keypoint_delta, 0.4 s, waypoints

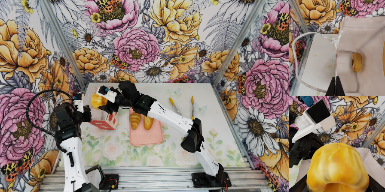R -213 564 447, -93 29 23, 18 -20 96, 79. L -308 622 445, 6 43 90, 100 -2 -6, 2. Camera 888, 0 76 65, 100 -1 0

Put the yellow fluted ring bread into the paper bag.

R490508505497488500492482490 L500500500496500500504500500
